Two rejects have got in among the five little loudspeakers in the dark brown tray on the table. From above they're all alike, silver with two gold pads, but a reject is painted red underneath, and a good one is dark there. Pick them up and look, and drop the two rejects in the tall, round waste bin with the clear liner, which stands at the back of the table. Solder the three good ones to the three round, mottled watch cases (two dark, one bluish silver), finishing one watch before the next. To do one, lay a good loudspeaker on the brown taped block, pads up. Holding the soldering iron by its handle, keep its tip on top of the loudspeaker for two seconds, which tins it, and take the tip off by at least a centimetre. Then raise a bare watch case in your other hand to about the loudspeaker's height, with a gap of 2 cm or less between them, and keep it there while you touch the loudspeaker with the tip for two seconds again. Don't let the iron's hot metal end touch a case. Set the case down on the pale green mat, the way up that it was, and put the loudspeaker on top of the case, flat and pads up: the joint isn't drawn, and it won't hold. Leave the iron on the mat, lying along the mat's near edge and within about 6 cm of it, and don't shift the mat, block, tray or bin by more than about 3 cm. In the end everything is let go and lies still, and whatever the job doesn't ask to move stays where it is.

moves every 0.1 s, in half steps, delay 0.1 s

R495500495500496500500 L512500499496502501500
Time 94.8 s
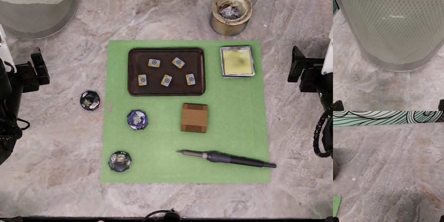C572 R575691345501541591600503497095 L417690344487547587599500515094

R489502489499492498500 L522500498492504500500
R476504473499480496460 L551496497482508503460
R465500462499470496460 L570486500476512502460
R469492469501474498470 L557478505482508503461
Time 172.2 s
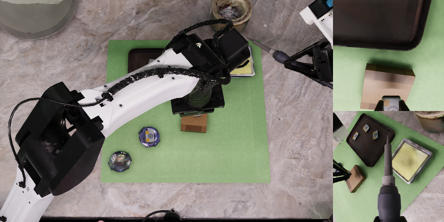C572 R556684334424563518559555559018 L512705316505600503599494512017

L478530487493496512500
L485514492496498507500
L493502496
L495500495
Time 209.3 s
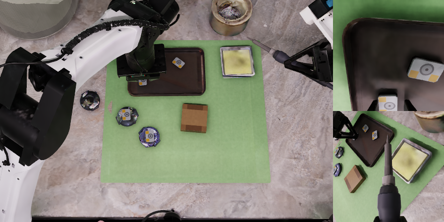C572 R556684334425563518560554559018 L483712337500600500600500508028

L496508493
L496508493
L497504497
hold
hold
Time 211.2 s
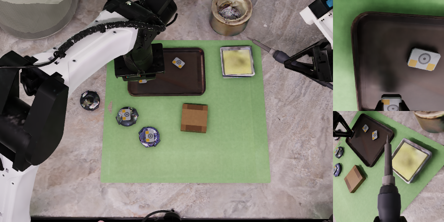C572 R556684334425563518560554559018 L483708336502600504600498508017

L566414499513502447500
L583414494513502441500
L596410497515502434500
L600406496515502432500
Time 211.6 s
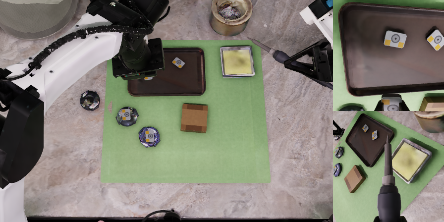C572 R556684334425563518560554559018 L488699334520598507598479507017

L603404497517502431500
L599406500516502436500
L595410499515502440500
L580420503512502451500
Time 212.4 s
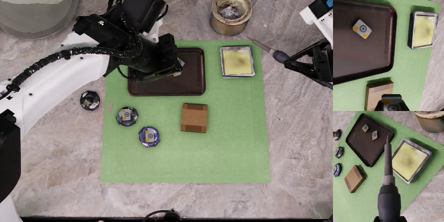C572 R556684334425563518560554559018 L502689332553584514584446507017

L530448504507504481500
L530450504507504481500
L528450505508504483500
L526454505508504485500
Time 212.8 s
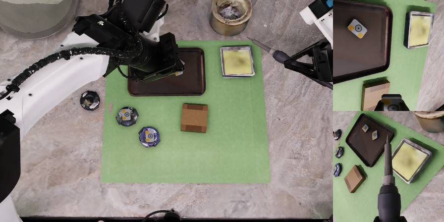C572 R556684334425563518560554559018 L503687332555582514582444507017

L520462505507502488500
L513474509506500492500
L506486509
L502494506
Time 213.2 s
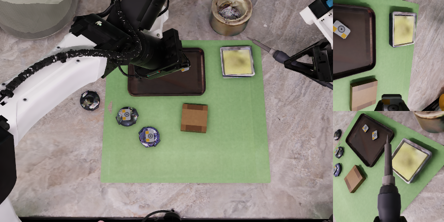C572 R556684334425563518560554559018 L506682332560578515579439504017

hold
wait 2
L489494507503500503500
L482484511505498505500
L461462525513496511500
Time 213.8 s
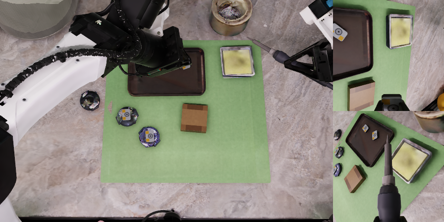C572 R556684334425563518560554559018 L507681333561578516578438503017

L440446533519494518500
L414428550527492524500
L396420559531490531500
L387422557532490535500
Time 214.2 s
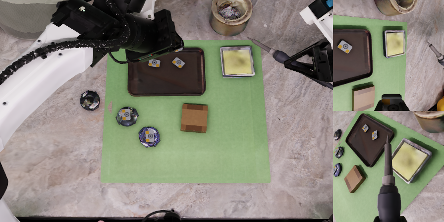C572 R556684334425563518560554559018 L501670339558577527580440499017

L386428553529490538500
L385434550527490540500
L385434551527490540500
L385434551527490540500
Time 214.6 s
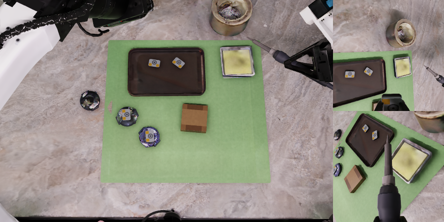C572 R556684334425563518560554559018 L487653350547576545586450494017

L384434552527490540500
L382440554527490540500
L380450561525490541500
L388478559519490538500
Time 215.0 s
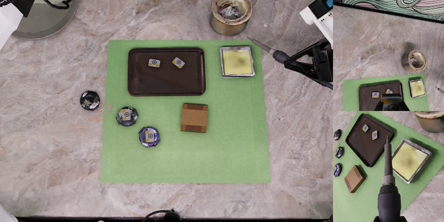C572 R556684334425563518560554559018 L471636359535570562592462491017

L400500560516490535500
L410522557511492532500
L438530548505496526500
L436526554509496525500
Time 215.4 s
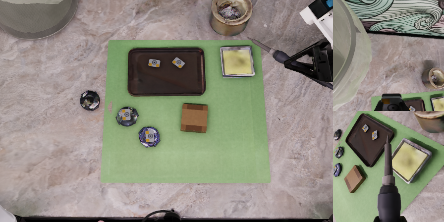C572 R556684334425563518560554559018 L456629366523566571596474493017

L432524562513494524500
L420520571517492524500
L434524561514494521500
L434536561512494522500
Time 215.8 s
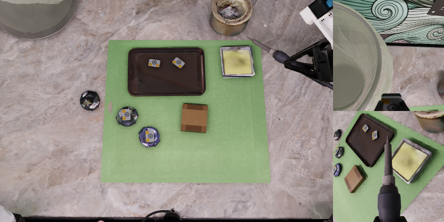C572 R556684334425563518560554559018 L447627372516561577598482493017

L434542563512494522500
L427540567512494522500
L435536559510494520500
L444536554509494518500
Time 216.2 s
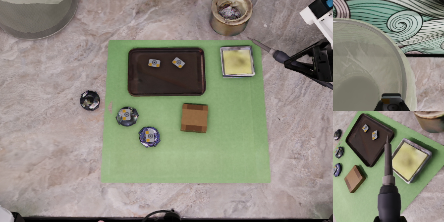C572 R556684334425563518560554559018 L438627378511555583599489495017

L455538547507496517500
L456540545504496515500
L458540542504496514500
L462542537501496512500
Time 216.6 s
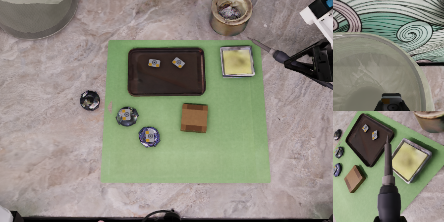C572 R556684334425563518560554559018 L432626383507550586600494495017

L470544533499496511500
L471546531499496511500
L471548531499496511500
L469548531498496509500
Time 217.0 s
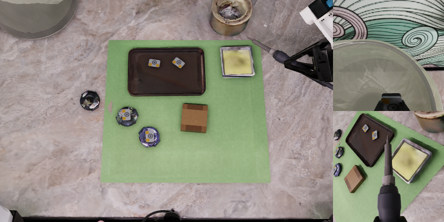C572 R556684334425563518560554559018 L429626385505547588600496496017

L468546529498496509500
L474544526496496507500
L479546522494496508500
L485548521493496506500
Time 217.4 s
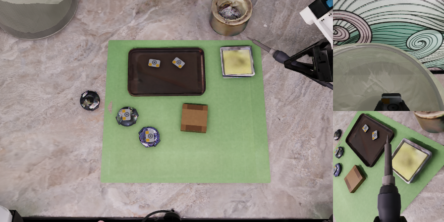C572 R556684334425563518560554559018 L427626386504545589600498497017

L484546519493496506500
L486546518493496506500
L486546518493496506500
L486544516493496506500
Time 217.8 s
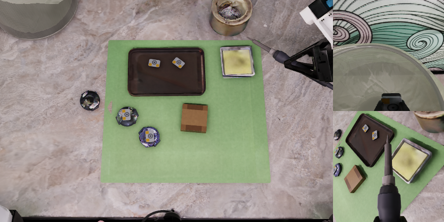C572 R556684334425563518560554559018 L427627387503546589600499497017

L488530509495498503500
L491510505
L496494501
L502492499
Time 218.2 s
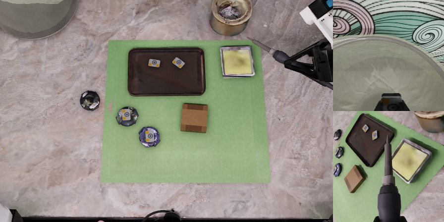C572 R556684334425563518560554559018 L425633389501549587600500498017

L501492498
L503494497
L503496497
L503494497
L503496497
L503496497
L501496498
L503496497
L501496498500500500520
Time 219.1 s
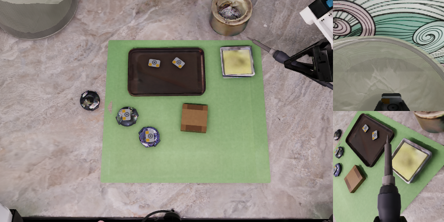C572 R556684334425563518560554559018 L425633389501548587600501498017

L501496498500500500520
L501496498500500500513
L501496498
L499496498
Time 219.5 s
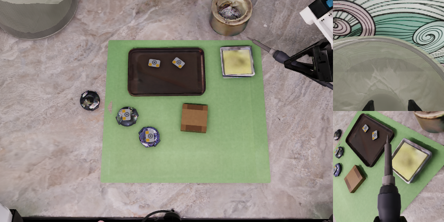C572 R556684334425563518560554559018 L425633389501548587600501498036

L499496498
L512496491496500501500
L524496483494500500500
L546496469488502501508
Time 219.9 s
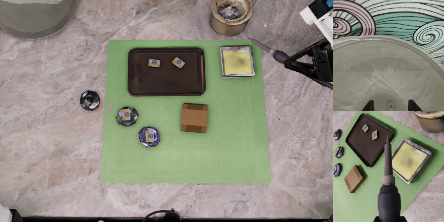C572 R556684334425563518560554559018 L425633389501549587600501498036

L567492457484502500508
L567486455484502500505
L563486450482500501500
L558492447479498499500
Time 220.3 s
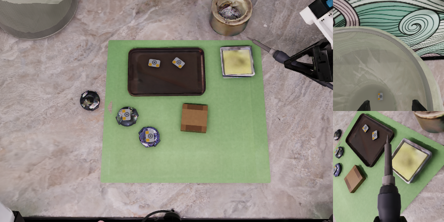C572 R556684334425563518560554559018 L437633384504555583600502494043

L564500444475496500500
L548508454477496500500
L550524455475496500500
L551544457469494502500
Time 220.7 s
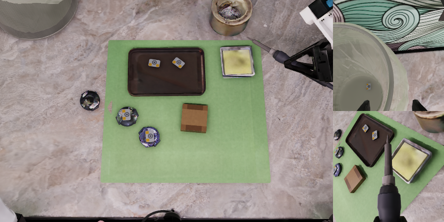C572 R556684334425563518560554559018 L448628377506559580600502491044

L560552455466494503500
L549548466472496503500
L545566465470496504500
L538580465468496504500
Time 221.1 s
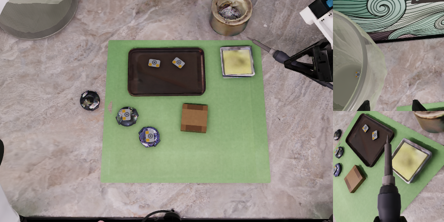C572 R556684334425563518560554559018 L459629370508567574599501489044

L543590466468494504500
L533582475472494505500
L533598477471496506500
L524608481469496506500
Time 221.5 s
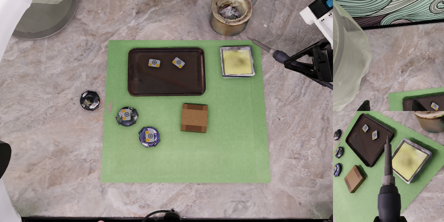C572 R556684334425563518560554559018 L465636365508573568599500488044

L525622479467498507500
L519602485473498507500
L524602483472498505500
L531600483474500503500
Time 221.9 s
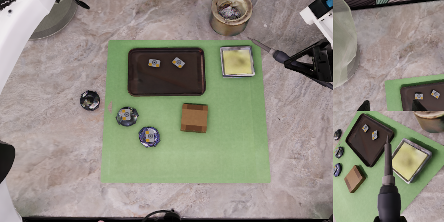C572 R556684334425563518560554559018 L468648362506581559599502488044

L534612480472500503500
L529600486476500502500
L531600485475500500500
L531602485475500500500
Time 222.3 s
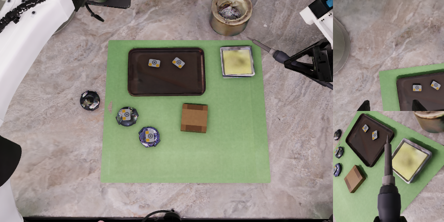C572 R556684334425563518560554559018 L472659359505586550599502486044

L534612480471500501500
L530600482475500500500
L529602478473500501500
L529602476473500501500
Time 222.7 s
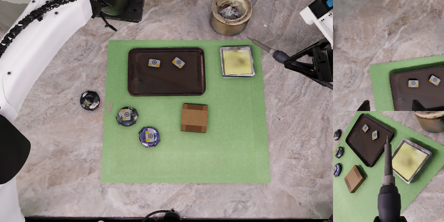C572 R556684334425563518560554559018 L476670356505590542599501485044

L534610474471500501500
L529600476474500503500
L528604472472500503500
L525604470472500503500
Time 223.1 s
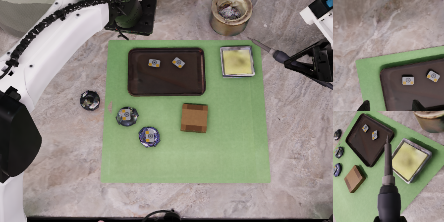C572 R556684334425563518560554559018 L481681354506594534599500483044

L527608468470500504500
L521600470472500503500
L519590470474500505500
L513578472476500504500
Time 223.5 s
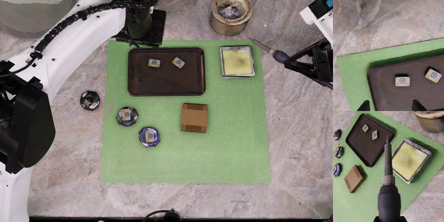C572 R556684334425563518560554559018 L485692352506596526598499482044

L512572474479498506500
L510568475481498505500
L508560477483498505500
L507550480485498504500
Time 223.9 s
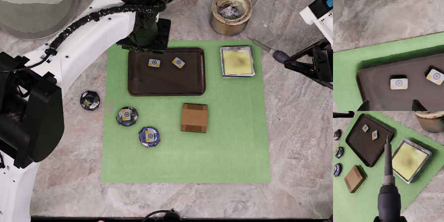C572 R556684334425563518560554559018 L487698350505598521598499481044

L504548478485498506500
L503550479483498507500
L504550478483498507500
L505548480483496507500
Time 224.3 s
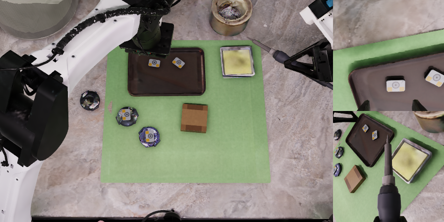C572 R556684334425563518560554559018 L488701349504598519598499481044

L502538483487496506500
L499530482487496506500
L497526482489498505500
L495526483489498505500
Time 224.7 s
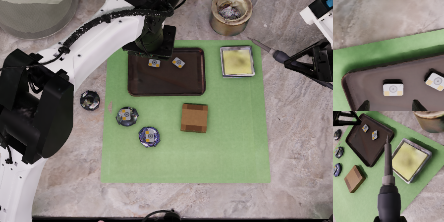C572 R556684334425563518560554559018 L489704349504598517598499481044

L495526483489498505500
L495526483489498505500
L495526483489498505500
L496520486491498505500
L497508490495498503500
hold
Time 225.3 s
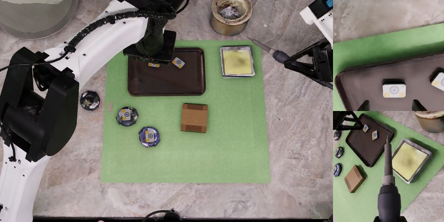C572 R556684334425563518560554559018 L489707347501599513598501482044

L501494502
L501494502
L501496502
hold
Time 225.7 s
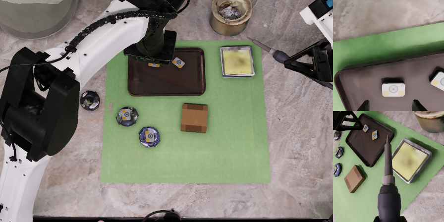C572 R556684334425563518560554559018 L489707347501599513598501482044

hold
L502506499
L503516497
L503516497
L503522495
L501528496
L498534494
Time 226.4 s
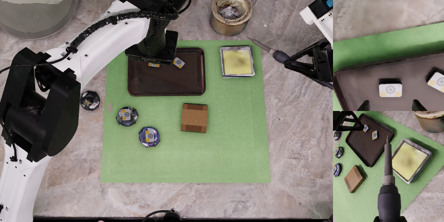C572 R556684334425563518560554559018 L490707347502599513598500482044

L498538494
L498534494
L499534496
L497534497
